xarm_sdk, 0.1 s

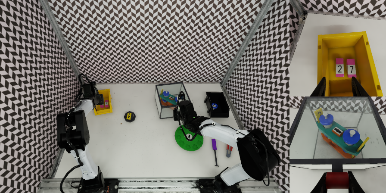R 390 -133 137, 80 11 -60, 14 -99 1, 30. L 500 385 109, 68 9 -72, 13 -99 0, 42. Camera -117 62 886, 63 1 -77, 0 -100 -1
right.set_servo_cartesian([390.3, -133.2, 137.1, 179.2, -53.4, 8.7])
right.set_gripper_position(270)
left.set_servo_cartesian([500.2, 385.1, 109.2, -179.9, -43.6, 7.3])
left.set_gripper_position(380)

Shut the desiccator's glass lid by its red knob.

right.set_servo_cartesian([389.6, -132.9, 137.7, 179.3, -54.0, 8.7])
right.set_gripper_position(465)
left.set_servo_cartesian([500.1, 385.2, 109.2, -179.9, -43.5, 7.4])
left.set_gripper_position(378)
